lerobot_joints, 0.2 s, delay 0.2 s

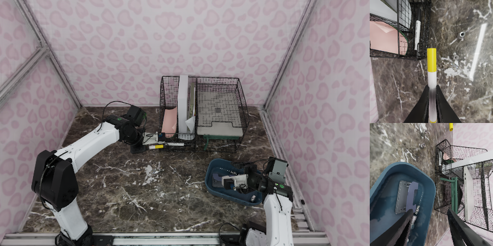R joints -23 49 31 -39 -46 -112, 239 -271 137, 62 51 -59, 68 1 73, 60. L joints -27 103 87 -54 7 57, 364 98 131, 24 -27 -93, -97 -11 -21, 13. Camera -127 -62 879, 65 -1 -76, -1 -100 1
{"right_j1.pos": -22.6, "right_j2.pos": 48.8, "right_j3.pos": 31.3, "right_j4.pos": -38.5, "right_j5.pos": -45.5, "right_j6.pos": -111.8, "right_grip.pos": 69, "left_j1.pos": -27.1, "left_j2.pos": 103.3, "left_j3.pos": 87.4, "left_j4.pos": -53.8, "left_j5.pos": 7.1, "left_j6.pos": 57.5, "left_grip.pos": 15}

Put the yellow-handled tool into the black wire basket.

{"right_j1.pos": -22.7, "right_j2.pos": 48.8, "right_j3.pos": 31.4, "right_j4.pos": -38.7, "right_j5.pos": -45.5, "right_j6.pos": -111.9, "right_grip.pos": 69, "left_j1.pos": -36.0, "left_j2.pos": 125.3, "left_j3.pos": 115.3, "left_j4.pos": -56.1, "left_j5.pos": 4.2, "left_j6.pos": 56.8, "left_grip.pos": 0}
